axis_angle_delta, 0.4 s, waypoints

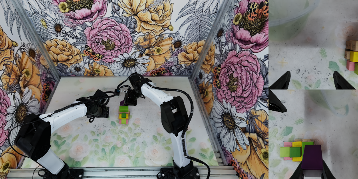R 395 -10 121, 8 53 -84, 100 -4 7, 29. L 330 146 97, 39 1 -92, 0 -100 -1, 78. Camera -139 -58 884, 65 -1 -76, -1 -100 0

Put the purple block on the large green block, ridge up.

right position: -0.9 0.2 -0.8; rotation: -0.01 0.75 0.66 2.7; gripper: 0.0
left position: 0.1 0.2 1.0; rotation: -0.34 -0.94 -0.03 1.7; gripper: 7.9
